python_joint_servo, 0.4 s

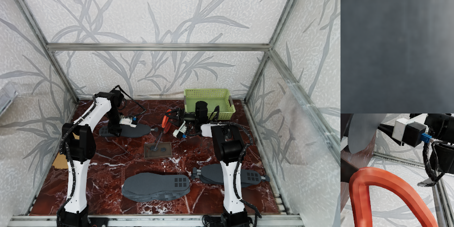R joints 11 131 80 41 -71 -113, 483 -50 138, 15 99 -6, -22 9 97, 56. L joints -10 135 122 -78 -1 76, 447 222 70, -2 1 -100, -100 -5 2, 65. Camera -124 -59 888, 64 0 -76, 0 -100 0
right.servo_j([0.199, 2.293, 1.395, 0.711, -1.232, -1.972])
right.gripper.move(0.056)
left.servo_j([-0.181, 2.353, 2.134, -1.368, -0.015, 1.328])
left.gripper.move(0.065)

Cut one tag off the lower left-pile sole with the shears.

right.servo_j([0.196, 2.292, 1.386, 0.726, -1.226, -1.965])
right.gripper.move(0.015)
left.servo_j([-0.175, 2.280, 2.012, -1.299, -0.016, 1.670])
left.gripper.move(0.024)
